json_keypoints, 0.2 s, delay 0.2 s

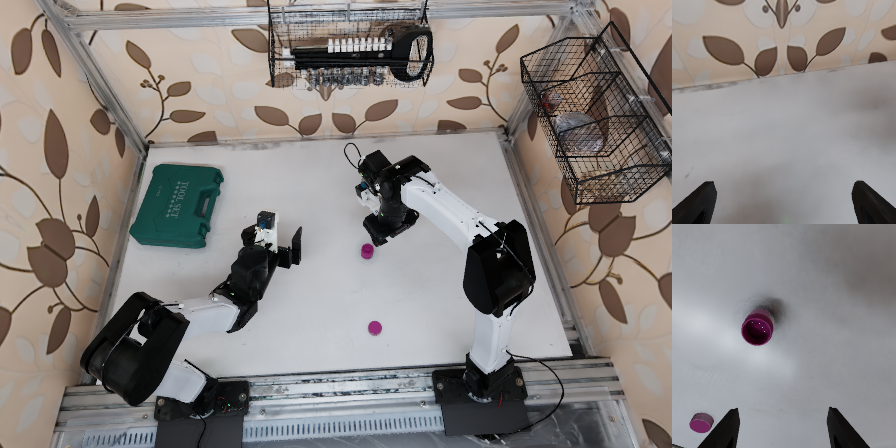R 329 -124 117, 3 2 -100, 52 -86 0, 57. L 353 125 134, 92 -28 -26, -29 -96 2, 89. Camera -126 13 964, 50 -2 -86, -5 -100 -1
{"right": {"points": [325.1, -126.4, 237.4, 308.6, -91.2, 117.5, 348.5, -157.2, 117.4]}, "left": {"points": [242.7, 159.3, 165.8, 337.5, 72.9, 135.1, 369.2, 177.2, 133.4]}}

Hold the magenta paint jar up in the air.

{"right": {"points": [337.2, -98.9, 195.5, 319.8, -61.4, 75.6, 361.6, -132.0, 75.5]}, "left": {"points": [242.2, 158.8, 166.7, 337.1, 72.8, 136.4, 368.7, 175.7, 134.6]}}
